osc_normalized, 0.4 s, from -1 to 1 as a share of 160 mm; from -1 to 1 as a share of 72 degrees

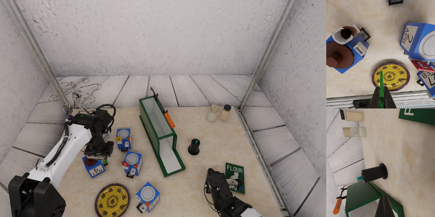R 268 -244 87, 88 -9 -46, -46 6 -89, 0. L 300 231 171, 1 0 -100, -9 -100 0, 3. Camera -75 5 863, 69 -4 -72, -4 -100 2

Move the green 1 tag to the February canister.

[0.000, 0.000, 0.000, 0.000, 0.000, 0.000, 1.00, -0.218, -0.222, 0.005, 0.002, -0.002, -0.454, 1.00]
